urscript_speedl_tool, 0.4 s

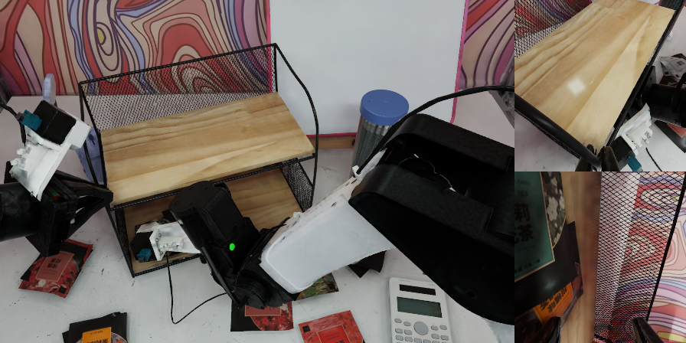R -93 512 433, -32 40 86, -17 -92 36, 51. L -196 384 339, 57 51 64, 75 -1 -66, 4. Camera 572, -1 71 70, 100 2 0

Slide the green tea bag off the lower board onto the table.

speedl(in_tool([-0.001, -0.002, 0.001, -0.01, 0.01, 0.00]), a=5) # right
rq_move(114) # right
speedl(in_tool([0.000, 0.000, 0.000, 0.00, 0.00, 0.00]), a=5) # left
rq_move(253) # left
